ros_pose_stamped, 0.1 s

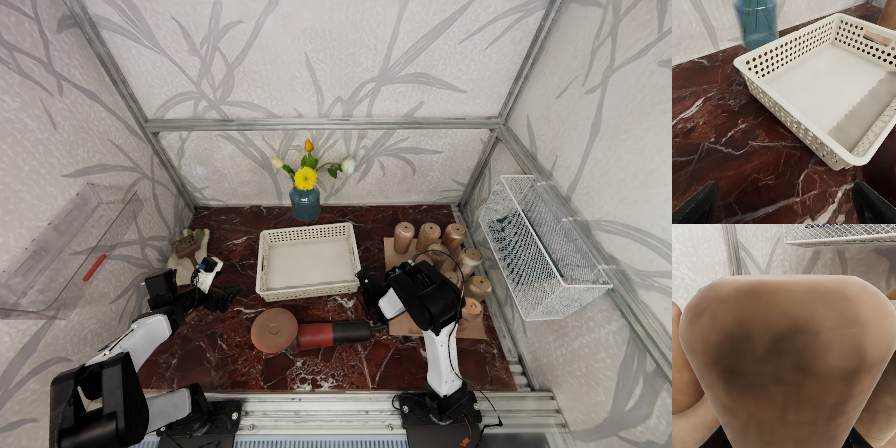R 358 -312 73, 52 -85 -6, -85 -52 1, 57. L 328 274 127, 68 -55 -48, -62 -78 1, 95. Camera -91 -45 878, 64 -1 -76, -4 -100 -1
right_pose: {position: {x: 0.3578, y: -0.3120, z: 0.0726}, orientation: {x: 0.635, y: -0.355, z: 0.597, w: 0.338}}
right_gripper: {position: 0.0573}
left_pose: {position: {x: 0.3281, y: 0.2740, z: 0.1267}, orientation: {x: 0.812, y: -0.280, z: 0.481, w: 0.174}}
left_gripper: {position: 0.0947}

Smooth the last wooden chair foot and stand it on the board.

right_pose: {position: {x: 0.3556, y: -0.3129, z: 0.0550}, orientation: {x: 0.637, y: -0.351, z: 0.594, w: 0.344}}
right_gripper: {position: 0.0168}
left_pose: {position: {x: 0.3281, y: 0.2740, z: 0.1267}, orientation: {x: 0.812, y: -0.281, z: 0.482, w: 0.174}}
left_gripper: {position: 0.0948}
